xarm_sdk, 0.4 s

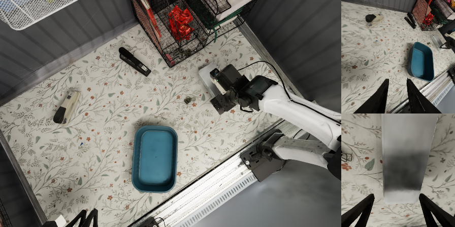R 259 -287 54, 17 -11 -98, 5 -99 12, 87. L 188 313 189, 58 -48 -66, -35 -88 32, 35. Camera 231 -6 774, 13 -9 -99, -55 -84 0
right.set_servo_cartesian([259.4, -287.0, 54.1, 172.8, -9.5, 4.0])
right.set_gripper_position(839)
left.set_servo_cartesian([187.7, 313.1, 189.1, 153.8, -43.0, -3.4])
left.set_gripper_position(337)

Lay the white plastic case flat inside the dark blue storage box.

right.set_servo_cartesian([262.8, -300.5, 44.3, 172.9, -9.0, 4.9])
right.set_gripper_position(846)
left.set_gripper_position(348)
